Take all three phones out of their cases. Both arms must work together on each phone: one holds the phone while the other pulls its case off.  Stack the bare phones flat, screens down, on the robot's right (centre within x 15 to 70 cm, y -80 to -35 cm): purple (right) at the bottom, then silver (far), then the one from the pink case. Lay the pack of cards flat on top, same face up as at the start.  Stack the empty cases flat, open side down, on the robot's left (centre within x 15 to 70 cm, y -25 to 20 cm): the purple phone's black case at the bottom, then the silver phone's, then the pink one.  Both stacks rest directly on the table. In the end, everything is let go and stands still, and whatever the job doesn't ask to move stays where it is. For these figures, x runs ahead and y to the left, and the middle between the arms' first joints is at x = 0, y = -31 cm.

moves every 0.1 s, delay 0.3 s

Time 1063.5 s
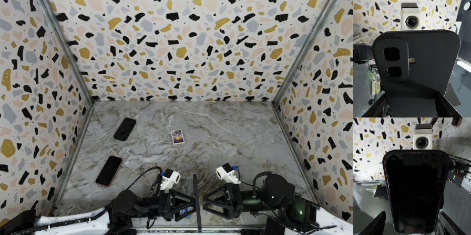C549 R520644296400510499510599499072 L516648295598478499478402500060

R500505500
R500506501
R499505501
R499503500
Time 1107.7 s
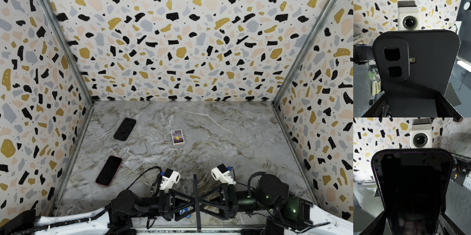C549 R517645295401510497510599498070 L516648295598478499478402499060

hold
hold
hold
hold
hold
R500501500
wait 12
R500501500
hold
hold
hold
hold
hold
L501500500
hold
hold
hold
hold
hold
R500501500
hold
hold
hold
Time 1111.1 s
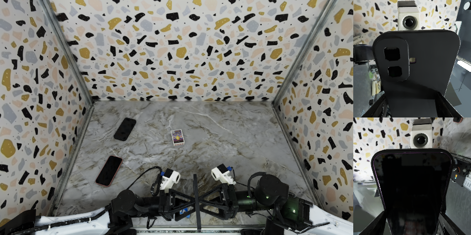C549 R517645295400509498509600498070 L516648295598478499478402499060

hold
R500502500
hold
hold
hold
hold
hold
hold
hold
hold
hold
hold
hold
hold
R500502500
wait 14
R500502500
R500502500
R500502500
R500502500
R500502500
R500502500
R500502500
R500502500
R500502500
R500502500
R500502500
R500502500
R500502500
R500502500
R500502500
R500502500 L501499500
R500502500
R500502500
R500502500 L500498500
R500502500 L500497500
R500502500 L500498500
R500502500 L500498500
R500502500
R500502500
hold
hold
R500502500
R500502500
R500502500
R500502500
R500502500
R500502500
R500502500
R500502500
R500503500
R500503500
R500502500
R500502500
R500502500
R500502500
R500502500
R500502500
R500502500
R500502500
R500503500
R500503500
R500503500
R500503500
R500503500
R500503500
R500503500
R500503500
R500503500
R500503500
R500503500
R500503500
R500502500
R500503500
R500503500
R500503500
R500503500
R500503500
R500503500
R500503500
R500503500
R500503500
R500503500
R500503500
R500503500
R500503500
R500503500
R500503499
R500503500
R500503500
R500503500
R500503500
R500503500
R500503500
R500503500
R500503500
R500503500
R500503500
R500503500
R500503500
R500503500
R500503500
R500503500
R500503500
R500503500
R500503499
R500504500
R500504500
R500504500
R500503499
R500503500
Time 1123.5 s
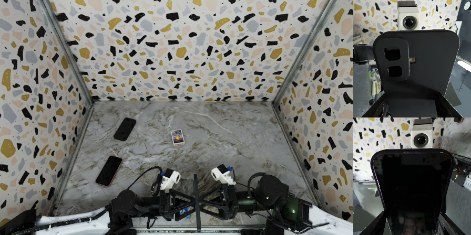C549 R517645295400508498509600498070 L516648295598478498478402499060

R500503500
R500503500
R500503500
R500504500
R500503499
R500503500
R500503500
R500504500
R500503500
R500504500
R500503500 L501498501
R500503500
R500503500 L501498501
R500503500 L500497500
R500503500 L500497500
R500503500 L500497500
R500503499 L501498500
R500504500 L500497500
R500503500 L500497500
R500503500 L500497500
R500503500 L501498501
R500503500 L501498500
R500503500 L500497500
R500503500 L500497500
R500504500 L500497500
R500504499 L501498500
R500504500 L500497500
R500504500 L500497501
R500504500 L500497500
R500504500 L501498501
R500504500 L501498500
R500504500 L501498500
R500504500 L500497500
R500504500 L500497500
R500504499 L500497500
R500504500 L500497500
R500504500 L500497500
R500503500 L501498501
R500503500 L501498501
R500504500 L501497500
R500504500 L500496500
R500504500 L500496500
R500504500 L500497500
R500504500 L500497500
R500504500 L500497500
R500504500 L500497501
R500504500 L501498501
R500504500 L501498501
R500504499 L500497500
R500504500 L500496500
R500504500 L500497500
R500504500 L500498501
R500504500 L500497500
R500504500 L500497500
R500504500 L500497500
R500504500 L500497501
R500504500 L501498501
R500504500 L501498501
R500504500 L501497500
R500504500 L500496500
R500504500 L500496500
R500504500 L500497500
R500504500 L500497500
R500504500 L500497501
R500504500 L500497501
R500504500 L501498501
R500504500 L501498500
R500504500 L501497500
R500504500 L500496500
R500504500 L500496500
R500505500 L500496500
R500505500 L500497500
R500505500 L500497500
R500504500 L500497501
R500504500 L500497501
R500504500 L500497501
R500504500 L501498500
R500504500 L501498500
R500504500 L501497500
R500504500 L500496500
R500504500 L500496500
R500504500 L500497501
R500504500 L500497501
R500504500 L500497501
R500504500 L500497500
R500505500 L501498500
R500505500 L501498500
R500505500 L500497500
R500505500 L500496500
R500504500 L500497501
R500505500 L501497501
R500505500 L500497501
R500505500 L500496500
R500504500 L500497500
R500504500 L500497500
R500504500 L500497501
R500505500 L500497501
R500504500 L501497501
R500504500 L501498500
R500504500 L501497500
R500505500 L501496501
R500504500 L500496500
R500504500 L500496500
R500504500 L500495500
R500504500 L501497501
R500505500 L501497501
R500504500 L500496500
R500504500 L500495500
R500504500 L500495500
R500504500 L501496500
R500504500 L500496500
R500504500 L500496501
R500505500 L500496500
R500504500 L501497501
R500505500 L501497501
R500505500 L501496501
R500505500 L500495500
R500505500 L500494500
R500505500 L500495500
R500505500 L500495500
R500505500 L500496500
R500505500 L500496500
R500505500 L500496500
R500505500 L501496500
R500505500 L501497501
R500505500 L501496501
R500505500 L500495500
R500505500 L500495500
R500505500 L500495500
R500505500 L500496500
R500505500 L500496500
R500505500 L501497500
R500505500 L501496501
R500505500 L500496500
R500505500 L500495500
R500505500 L500496500
R500505500 L501497501
R500505500 L501496501
R500505500 L500496500
R500505500 L500495500
R500505500 L500495500
R500505500 L500496500
R500505500 L500496500
R500505500 L501496501
R500505500 L501497501
R500505500 L500496500
R500505500 L500495500
R500505500 L500495500
R500505500 L501497501
R500506500 L501496500
R500506500 L500496500
R500506500 L500495500
R500505500 L500496500
R500505500 L501496501
